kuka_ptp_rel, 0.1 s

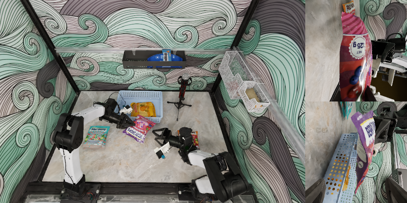R joints 19 79 17 46 -45 -101, 262 -87 147, 40 89 -21, 10 19 98, 76. L joints -16 117 82 -52 73 -3, 324 50 151, -24 -92 -29, -6 -29 96, 21. Camera -118 -74 912, 64 1 -77, 1 -100 0

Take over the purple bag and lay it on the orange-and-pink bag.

R: PTP_REL {A1 0.83, A2 2.54, A3 1.65, A4 1.11, A5 0.72, A6 0.31}
R: GRIP(76.2)
L: GRIP(0.3)
